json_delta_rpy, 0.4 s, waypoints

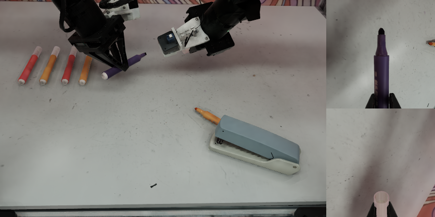R 387 -80 68, 47 30 -83, 71 42 56, 14. L 304 75 78, -3 -46 -89, -56 -73 40, 14. Camera -142 9 411, 70 -4 -71, -2 -100 3

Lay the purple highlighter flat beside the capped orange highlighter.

{"right": {"position": {"x": 3.8, "y": 44.0, "z": 28.3}, "rotation": {"roll": 7.8, "pitch": -14.2, "yaw": 7.3}, "grip": 0.00}, "left": {"position": {"x": 4.6, "y": 3.2, "z": 20.8}, "rotation": {"roll": -6.7, "pitch": 1.3, "yaw": -10.4}, "grip": 0.00}}
